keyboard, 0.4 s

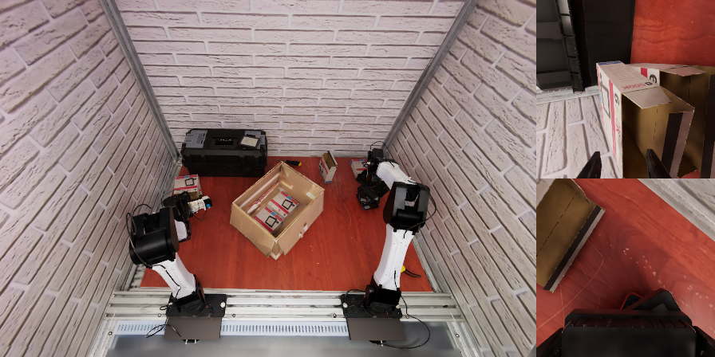R 512 832 614, 35 91 21, 61 -5 -79, 93. L -352 808 542, -16 37 92, 6 93 -36, 35. Camera 893, 1 78 63, 100 -2 0

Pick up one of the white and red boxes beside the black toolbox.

L> x1
